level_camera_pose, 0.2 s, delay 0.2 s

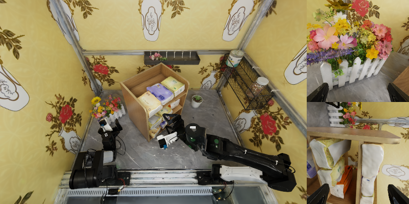R 63 565 331, -63 26 73, -18 -97 18, 89. L -304 777 449, -27 15 95, 93 -20 29, 89. Camera 902, -1 77 63, 100 1 0
R516641333437526573482403518089 L424694362473515595593480529089

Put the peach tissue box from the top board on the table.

R515639333436523573484403517089
